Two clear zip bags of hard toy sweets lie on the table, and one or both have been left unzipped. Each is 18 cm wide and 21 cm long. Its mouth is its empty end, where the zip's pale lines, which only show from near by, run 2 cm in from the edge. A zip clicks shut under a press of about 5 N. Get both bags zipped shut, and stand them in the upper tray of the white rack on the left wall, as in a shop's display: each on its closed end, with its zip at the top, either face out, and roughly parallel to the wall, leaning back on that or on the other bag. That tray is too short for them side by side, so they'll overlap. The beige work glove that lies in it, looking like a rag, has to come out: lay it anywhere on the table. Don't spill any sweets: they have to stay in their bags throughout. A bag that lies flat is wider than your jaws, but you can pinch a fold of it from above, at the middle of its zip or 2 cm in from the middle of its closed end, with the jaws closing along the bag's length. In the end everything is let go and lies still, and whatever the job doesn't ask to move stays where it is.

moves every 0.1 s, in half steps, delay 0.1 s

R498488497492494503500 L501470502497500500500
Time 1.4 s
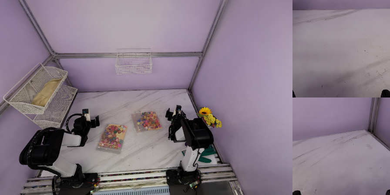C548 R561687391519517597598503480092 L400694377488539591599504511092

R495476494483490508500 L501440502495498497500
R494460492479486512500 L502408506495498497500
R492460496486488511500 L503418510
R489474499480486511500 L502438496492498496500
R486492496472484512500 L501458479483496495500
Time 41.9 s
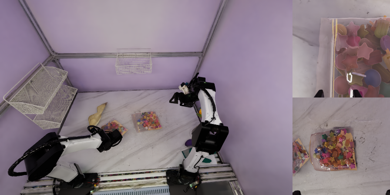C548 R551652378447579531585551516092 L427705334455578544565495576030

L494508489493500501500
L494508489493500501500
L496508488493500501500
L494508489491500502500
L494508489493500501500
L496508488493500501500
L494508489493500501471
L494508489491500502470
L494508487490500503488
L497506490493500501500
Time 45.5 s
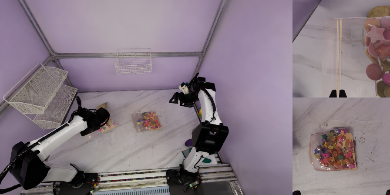C548 R551652378447579531585551516092 L410671340441576529571531563002

L494478515495514507499
L486454531489526511500
L479430545485538520500
L474416551484544525499
L472414545479548532500
L472416542476548534500
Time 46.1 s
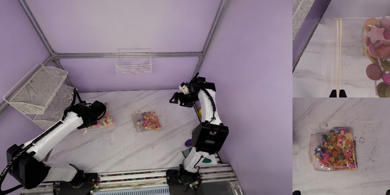C548 R551652378447579531585551516092 L406659347441572537578540548002

L471412541477546539499
L473412540475546540499
L471410541478542543499
L474410544478540546500
L474406548480534549500
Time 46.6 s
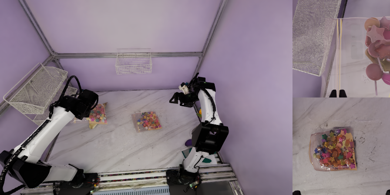C548 R551652378447579531585551516092 L399639354436561546576561524002

L475400553483532552500
L475394558485528552500
L476388563487524554499
L479378570487524551500
L480374575488526550500
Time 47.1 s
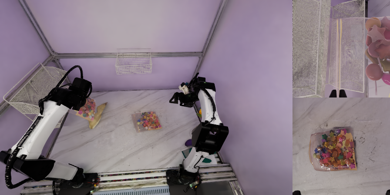C548 R551652378447579531585551516092 L394618362428544553555583506002

L479372580489524547500
L480372585490524549500
L479370590494520548500
L479374596497518548500
L474370592500512548500
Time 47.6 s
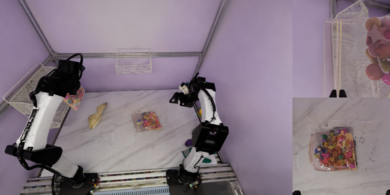C548 R551652378447579531585551516092 L388593374423526559529596495002

L470364588503508549500
L455386572505506542500
L442412556506504533500
L445440543504506525500
L442458543508510517500
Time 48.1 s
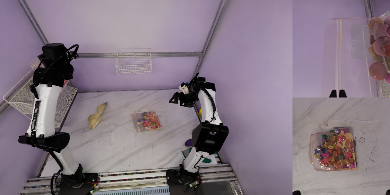C548 R551652378447579531585551516092 L375576382416509554505600492002

L442472546510516510500
L435482546511516507500
L459486545509518505500
L460492549511520501499
L455502556510522500499
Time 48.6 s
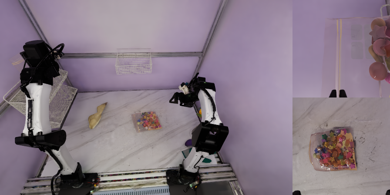C548 R551652378447579531585551516092 L360574380413506550503600492002

L452506558512522499499
L441516552514520492499
L447520549516520488499
L464518549518522488499
L473522550517522486499
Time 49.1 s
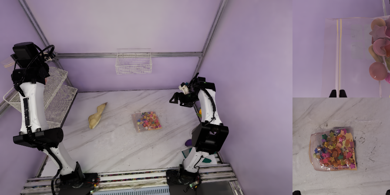C548 R551652378447579531585551516092 L346580382414511550508599491002

L479522547516522488499
L479520547516522488499
L479522547514520489499
L484522548513518490499
L491522550511518491499
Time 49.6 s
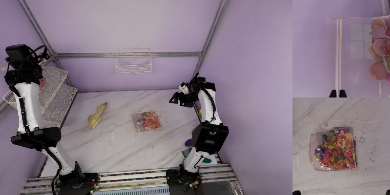C548 R551652378447579531585551516092 L340583382415516551515599494002

L496522549511518491499
L496522549511518491499
L496520547511518491499
L495518545511518491499
L496514544512516493499
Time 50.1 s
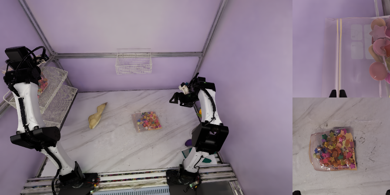C548 R551652378447579531585551516092 L338586382417519552519598495002

L499514544511516494499
L502512544509516495499
L502512544508516497499
L502510544508516497499
L502510544508516497499
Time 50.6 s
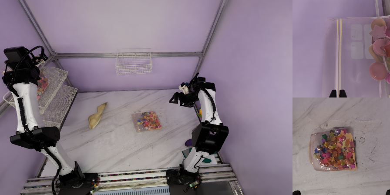C548 R551652378447579531585551516092 L338587382417520552521598496002

L502510542506514498499
L503508536504512499499
L504506525502510499499
L504506518502508499500
L503506513
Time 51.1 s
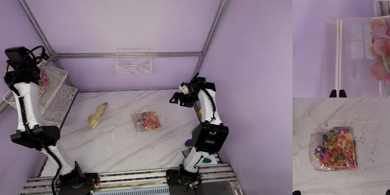C548 R551652378447579531585551516092 L338587386420519557521598497002

L502506509
L501506504
L500506503
L498506501
L498506501
L500506500
L500506500
L500506500
L500506500
L500506500
L500506500
L500504500499498498540
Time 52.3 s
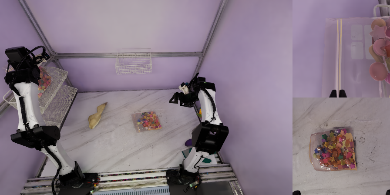C548 R551652378447579531585551516092 L338587387421518558521598498002

L500500500499500498540
L499498498496498501527
L501486489494500505500
L504480479493498508500
L504482476492498506500
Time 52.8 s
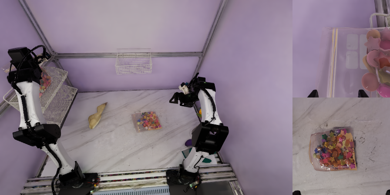C548 R551652378447579531585551516092 L337590391422520560525597501042

L504482476491498507500
L504482476492498509500
L502484480492498509500
L502490483492498506500
L502486483497498505500
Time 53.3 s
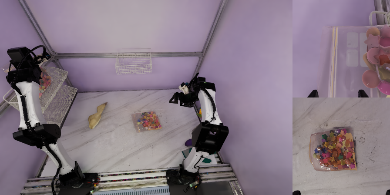C548 R551652378447579531585551516092 L337590390422520559524597498042

L503484485
L502484486
L503486488
L502490493
hold
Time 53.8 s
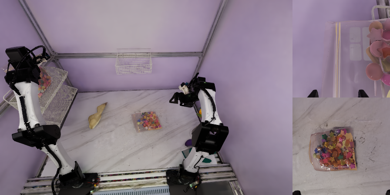C548 R551652378447579531585551516092 L338587387421519558521598498042

L499506506
L498508507
L498508507
L498506507
L499504506
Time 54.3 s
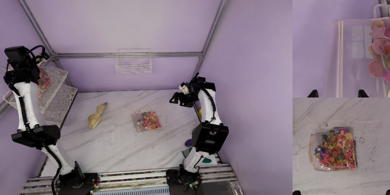C548 R551652378447579531585551516092 L338587387421519558521598498042

L499504506
L499504506
L499504506
L499504506
L528502506499498498500
L559500507
L565498505
L575492502499500498493
L573484489500500500493
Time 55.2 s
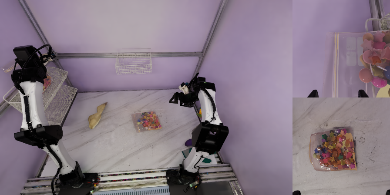C548 R551652378447579531585551516092 L348588391423520560522597497039

L566476481503500500500
L572476469506502501495
L583478463504508499495
L587482459506510498500
L561476467510506500500
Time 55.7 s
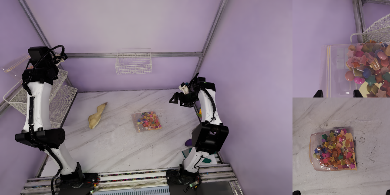C548 R551652378447579531585551516092 L364588390427521565523597494031

L554494465507506499500
L555510464503508498500
L566520458500510497500
L554502465506510498500
L551502465509510498500
